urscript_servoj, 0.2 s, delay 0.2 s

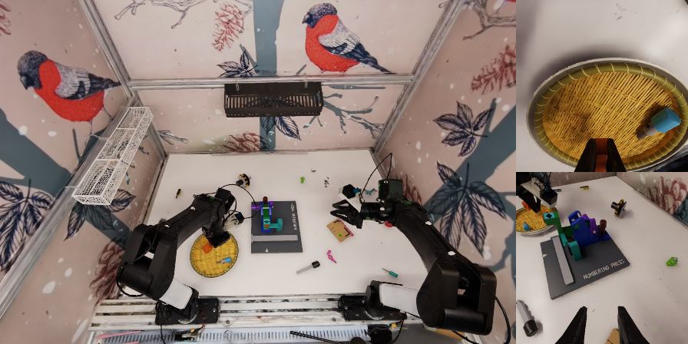R joints -9 72 47 -38 -54 -59, 281 -209 180, 37 77 -52, 90 -44 0, 25. L joints -23 88 54 -59 -2 32, 219 223 64, -4 6 -100, -81 -59 0, 11. Camera -119 63 883, 64 0 -77, -2 -100 -1
servoj([-0.1493, 1.2538, 0.8225, -0.6704, -0.9497, -1.0285]) # right
rq_move(184) # right
servoj([-0.3951, 1.5425, 0.9369, -1.0228, -0.0423, 0.5533]) # left
rq_move(225) # left

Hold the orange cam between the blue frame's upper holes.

servoj([-0.1303, 1.2279, 0.8249, -0.6733, -0.9412, -0.9350]) # right
rq_move(121) # right
servoj([-0.3965, 1.5531, 0.9582, -1.0424, -0.0086, 0.5047]) # left
rq_move(255) # left
